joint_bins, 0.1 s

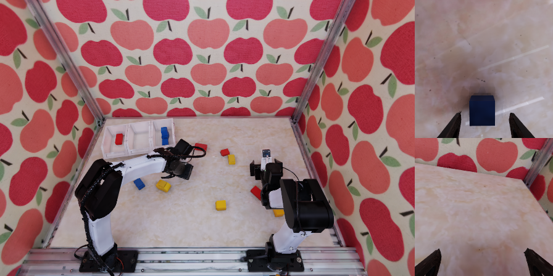R joints 0 94 19 53 7 -8, 387 -326 71, 93 -12 -36, -6 -98 18, 94. L joints -38 110 76 -35 -7 -18, 355 51 42, 34 -13 -93, -34 -94 1, 57. Camera -132 -66 873, 64 1 -77, 0 -100 -1

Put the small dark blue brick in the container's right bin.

128 128 128 128 128 128 255 128 129 129 128 129 128 156
